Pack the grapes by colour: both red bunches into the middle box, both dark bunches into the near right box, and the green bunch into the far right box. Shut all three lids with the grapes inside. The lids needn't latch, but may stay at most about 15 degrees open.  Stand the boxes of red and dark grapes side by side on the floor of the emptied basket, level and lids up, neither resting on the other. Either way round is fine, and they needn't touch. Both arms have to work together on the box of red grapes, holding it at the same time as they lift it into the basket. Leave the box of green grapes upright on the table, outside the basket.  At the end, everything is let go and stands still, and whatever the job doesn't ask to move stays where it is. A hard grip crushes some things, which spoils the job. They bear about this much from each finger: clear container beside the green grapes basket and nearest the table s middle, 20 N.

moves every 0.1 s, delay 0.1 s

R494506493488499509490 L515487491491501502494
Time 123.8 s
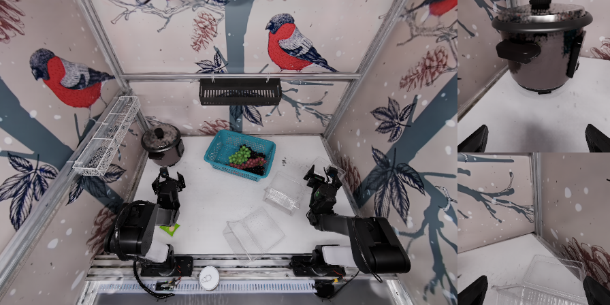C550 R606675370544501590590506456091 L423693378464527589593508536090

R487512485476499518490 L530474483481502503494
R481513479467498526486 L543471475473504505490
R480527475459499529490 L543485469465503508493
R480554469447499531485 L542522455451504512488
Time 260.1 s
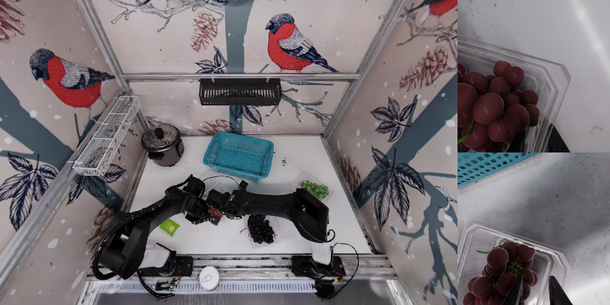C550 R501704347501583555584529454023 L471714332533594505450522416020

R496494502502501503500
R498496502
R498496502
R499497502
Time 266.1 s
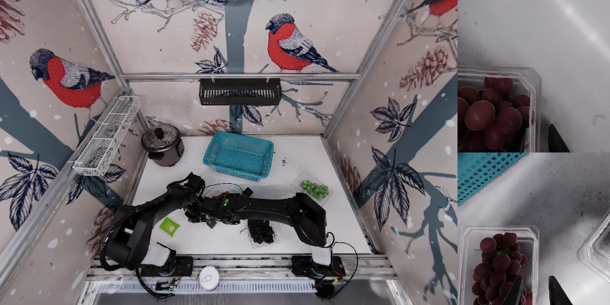C550 R502698339512582556569533436023 L471714332534594498432523430020

hold
hold
hold
hold
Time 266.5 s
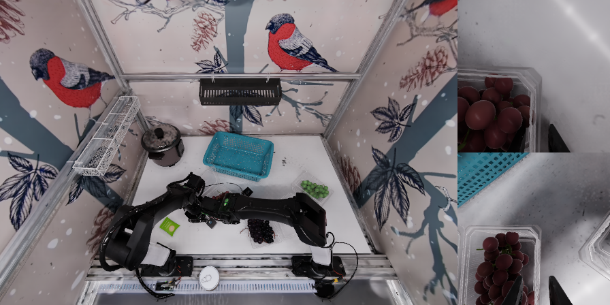C550 R502698339512582556569534436023 L471714332534594498432523430020

hold
R504504499500500499506
R507506497500501499506
R507509499
R507512501
R504511505
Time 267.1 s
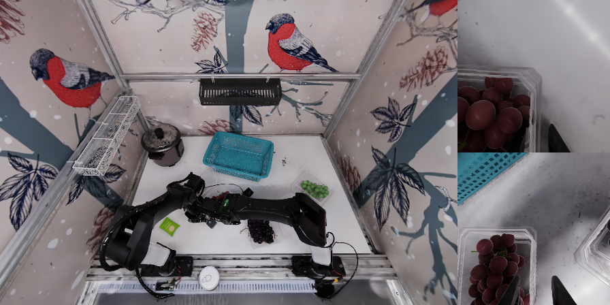C550 R503699339513582556570532436028 L471714332534594498432523430020

R503512507
R502512508
R503514509
R503515510
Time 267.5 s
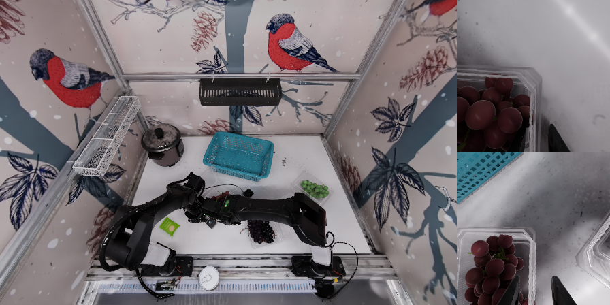C550 R503701340512582556569534436028 L471714332534594498432523430020

R503516510
R502516510499499499495 L500500501
R503515510499499499495
R502514509 L500500502
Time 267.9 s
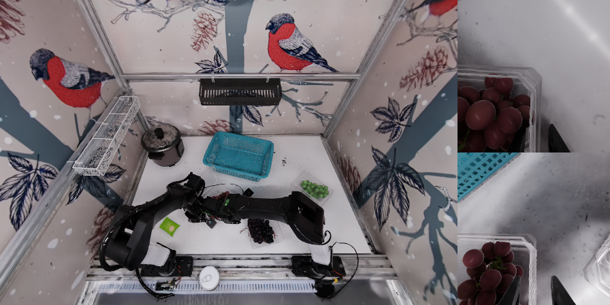C550 R504704342513582556569533435026 L471714332534594498432523430020

R502513508 L500500502500501500500
R502513507 L500500502
R502513508
R502511506
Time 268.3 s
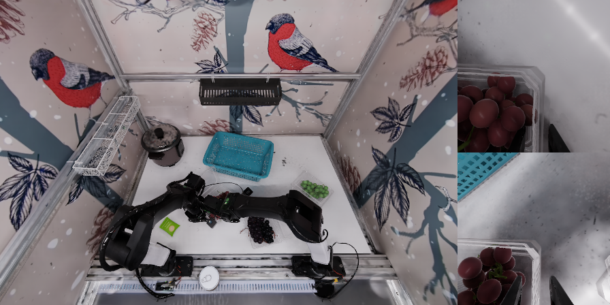C550 R503707344513582556569533435024 L472714333534594499432524431020

R503509504
R503507502
R503507501
R503507501
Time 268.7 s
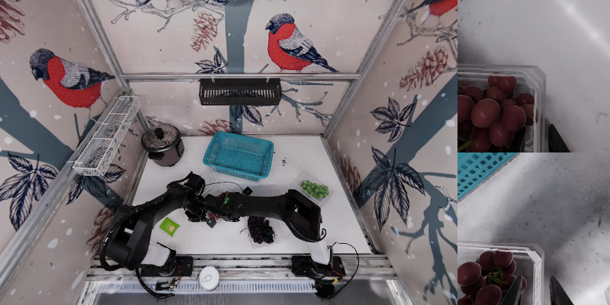C550 R503708345513582556569533436024 L472714333534594499432524431020

R503507501
R503505501
R501504500
R500503499
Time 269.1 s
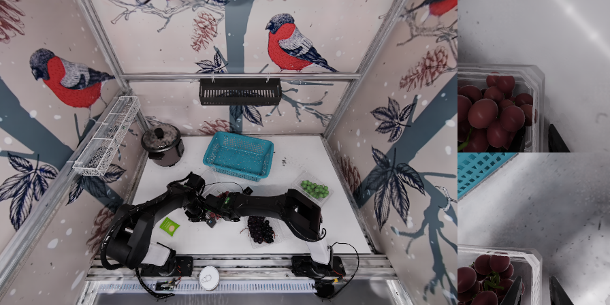C550 R504709346513582556569533436024 L472714333534594498432524431020

R499502498
R500502498
hold
hold
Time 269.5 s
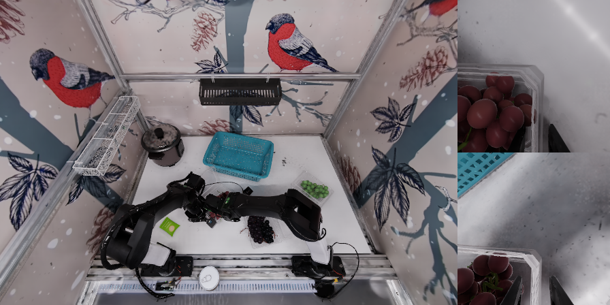C550 R504709346513582556569532436024 L471714332534594498432523431020

hold
hold
hold
R500499500500500500483 L500500501500501500486
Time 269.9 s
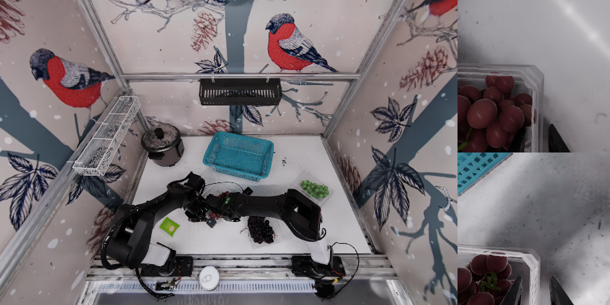C550 R504709346513582555569532436024 L471714332534594498432523431020

R500499500500500500483 L500500501500501500486
R500499500500500500492 L500500500500501500495
hold
hold
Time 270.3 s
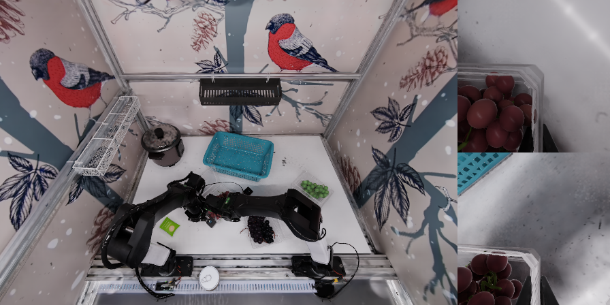C550 R504709346513582555569532436006 L471714333534594498431523431005

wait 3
R499493500502500501500 L500494500501500500500
R499487501503500502500 L500487500502500501500
R499480501504500502500 L500480500503500501500
R500473502505501503500 L500475500504500502500
R501464504506500503500 L500469502506499502500
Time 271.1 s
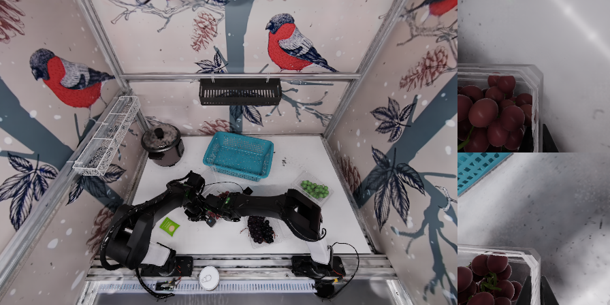C550 R504709346512582555569533436006 L471712333534594498431523431005

R502457504507500502500 L501466503506499503500
R503451506507500502500 L502462505506499502500
R504448507507499501500 L503460506506499502500
R504446510507499501500 L504458507505498501500
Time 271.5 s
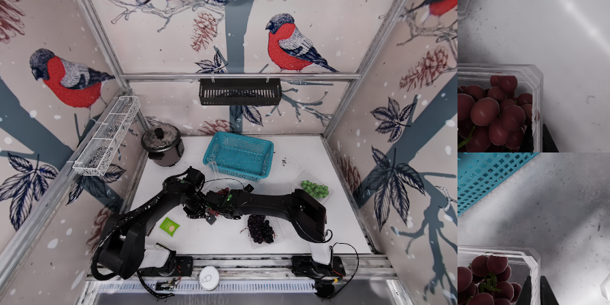C550 R503701347511581558568536436006 L471703333531595501431524431005

R505445512506498501500 L505458509505498501500
R506445516506497501500 L506457513505498501500
R507446518505497502500 L508458516505497501500
R509448523504496501500 L511460521504497501500
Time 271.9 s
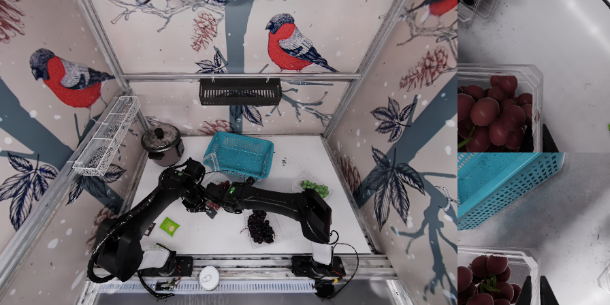C550 R504689350509579560569539439006 L472690336530595504432524431005

R511451527503496501500 L513463524503497500500
R512457532503495500500 L515469529502496500500
R512462534502494501500 L516474531502496500500
R509472524501495501500 L513483521502497500500
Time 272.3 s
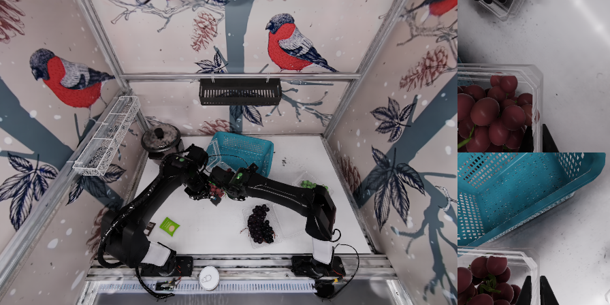C550 R507678359509578562570540441006 L476680345529595506434525429005

R508478526501494502500 L513489523502496500500
R508482530501493502500 L514492527502495500500
R507483528502494502500 L513493525502496500500
R508482534503494503500 L515494530503496500500
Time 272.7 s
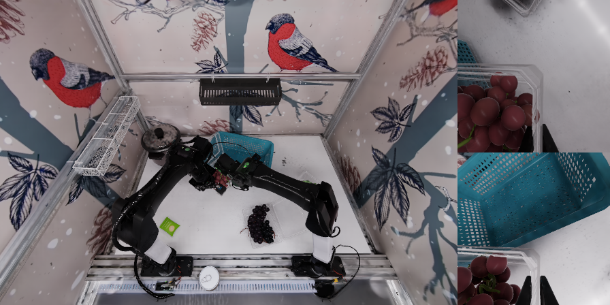C550 R511675368507579561572538443006 L480677352529595507436525427005

R506484536503493502500 L514494532503494500500
R504485532503494502500 L512495527503495501500
R504488536503493502500 L513497530502494501500
R503491538502492502500 L514498531502493501500
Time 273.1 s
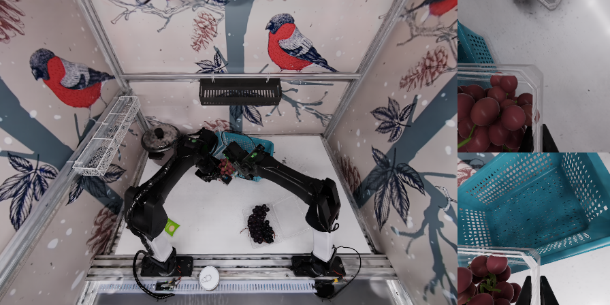C550 R515673378504579561574539445006 L484675361530595509439526425005

R501491533503493502500 L511498527502493502500
R501492537503492502500 L512500529502492502500
R501492539503490502500 L514499531502491502500
R500491534503492503500 L511499527503492502500
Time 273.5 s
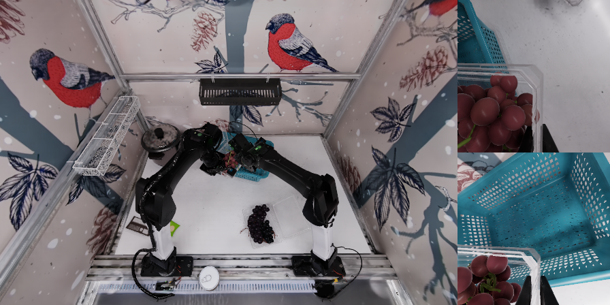C550 R518674387500580560577538449006 L488676369530595509443525422005

R501493537504491503500 L514501528503491502500
R500494538503489503500 L515501529503490502500
R499492535504491503500 L512500526503491502500
R499493535504490502500 L514501526503490501500
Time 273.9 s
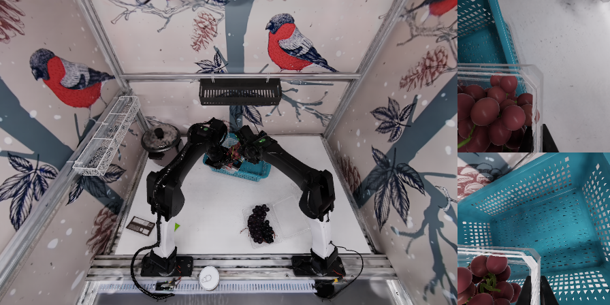C550 R521675398496580559580538454006 L493676377528595511448525418005

R497494531504489502500 L512501521502490502500
R497493531504490502500 L512500522502490502500
R497492524504492502500 L511501517503492501500
R495493520503492502500 L509501514502493501500
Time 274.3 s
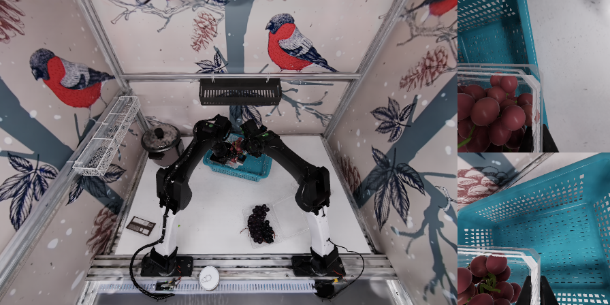C550 R523676406491580559584538460006 L496677384527595513455524414005

R495492517503493502500 L508500512502494501500
R496491518503493503500 L509500513503494501500
R497493516503494502500 L509501512502495501500
R496494514502494502500 L508501510502495501500
